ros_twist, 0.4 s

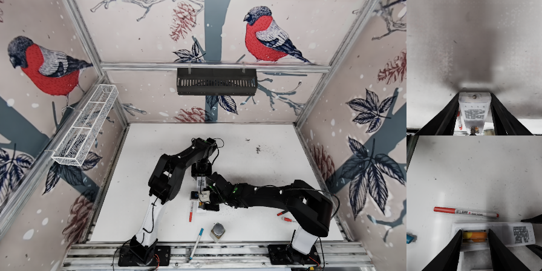R 207 78 40, 12 62 -77, 99 0 16, 42. L 341 76 15, -13 1 -99, 0 -100 -1, 49. Camera -99 85 884, 64 -2 -76, -1 -100 2

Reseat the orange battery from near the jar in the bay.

right_twist: {linear: {x: 0.003, y: 0.001, z: -0.004}, angular: {x: 0.01, y: 0.27, z: 0.00}}
right_gripper: {position: 0.035}
left_twist: {linear: {x: 0.000, y: 0.000, z: 0.000}, angular: {x: 0.00, y: 0.00, z: 0.00}}
left_gripper: {position: 0.006}
